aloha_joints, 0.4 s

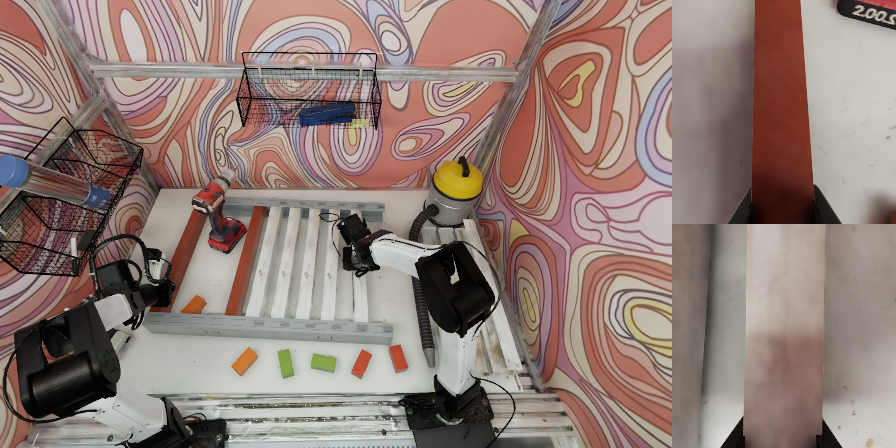R joints 25 110 70 -27 12 29, 403 -155 41, 43 -3 -90, -10 -99 -2, 34. L joints 22 95 43 0 20 24, 380 392 45, 66 -11 -74, -16 -99 0, 30. Camera -118 -16 872, 63 -8 -77, -12 -99 1
[0.377, 1.666, 0.757, 0.001, 0.350, 0.419, 0.32, 0.445, 1.918, 1.222, -0.473, 0.211, 0.498, 0.37]

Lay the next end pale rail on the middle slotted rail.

[0.378, 1.696, 0.751, -0.018, 0.341, 0.416, 0.00, 0.418, 1.896, 1.211, -0.531, 0.259, 0.503, 0.00]
